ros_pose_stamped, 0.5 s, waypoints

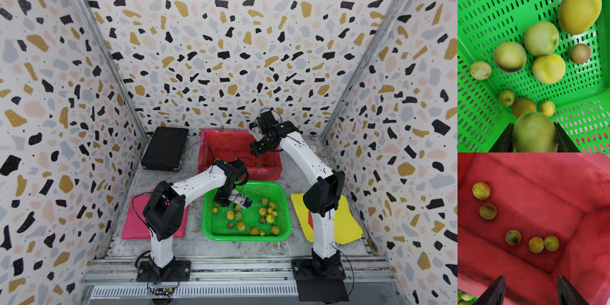R 453 -86 216, 38 19 -90, 46 -89 1, 51. L 253 68 100, 0 1 -100, -92 39 0, 40. Camera -121 69 891, 64 -2 -77, -1 -100 2
right_pose: {position: {x: 0.4528, y: -0.0863, z: 0.2162}, orientation: {x: -0.947, y: -0.234, z: -0.214, w: 0.046}}
right_gripper: {position: 0.0513}
left_pose: {position: {x: 0.2526, y: 0.0679, z: 0.1002}, orientation: {x: -0.554, y: 0.832, z: 0.004, w: 0.005}}
left_gripper: {position: 0.0401}

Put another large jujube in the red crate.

right_pose: {position: {x: 0.3666, y: -0.1152, z: 0.2223}, orientation: {x: -0.946, y: -0.301, z: -0.117, w: -0.004}}
right_gripper: {position: 0.0507}
left_pose: {position: {x: 0.2495, y: 0.0737, z: 0.2079}, orientation: {x: -0.677, y: 0.733, z: -0.069, w: -0.002}}
left_gripper: {position: 0.0362}
